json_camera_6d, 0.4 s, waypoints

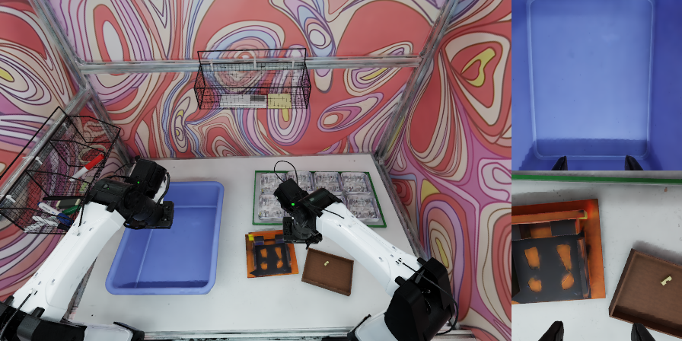R 126 195 773, 3 47 88, 100 1 -4, 44. L -260 141 737, 2 38 93, 100 -2 -1, 38. Camera 873, -3 -66 -75
{"right": {"position": [0.126, 0.195, 0.773], "rotation": [0.028, -0.881, 0.472, 0.999, 0.009, -0.042], "gripper": 0.044}, "left": {"position": [-0.260, 0.141, 0.737], "rotation": [-0.011, -0.927, 0.376, 1.000, -0.017, -0.012], "gripper": 0.038}}

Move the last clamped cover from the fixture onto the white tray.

{"right": {"position": [0.128, 0.197, 0.767], "rotation": [0.029, -0.889, 0.457, 0.999, 0.007, -0.050], "gripper": 0.045}, "left": {"position": [-0.260, 0.140, 0.737], "rotation": [-0.011, -0.927, 0.376, 1.000, -0.016, -0.010], "gripper": 0.038}}
